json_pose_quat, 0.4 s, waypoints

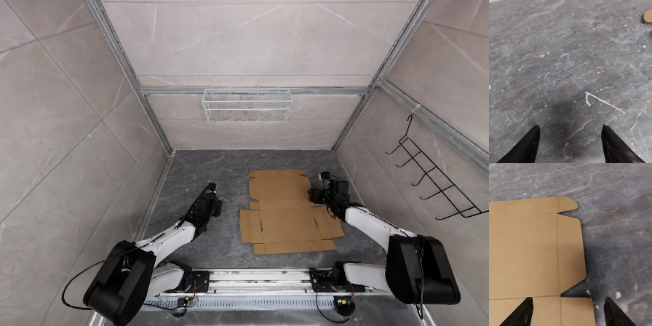R 361 -304 85, 71 3 -70, -1 -100 -5, 67. L 321 222 68, 75 -3 -66, -14 -98 -12, 62. Camera -51 66 801, 65 -1 -76, 0 -100 0
{"right": {"position": [0.361, -0.304, 0.085], "rotation": [0.024, -0.923, 0.013, -0.385], "gripper": 0.067}, "left": {"position": [0.321, 0.222, 0.068], "rotation": [0.024, -0.908, 0.087, -0.409], "gripper": 0.062}}

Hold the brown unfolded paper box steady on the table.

{"right": {"position": [0.346, -0.307, 0.079], "rotation": [0.069, -0.963, -0.002, -0.261], "gripper": 0.060}, "left": {"position": [0.302, 0.159, 0.072], "rotation": [0.014, -0.923, 0.158, -0.352], "gripper": 0.051}}
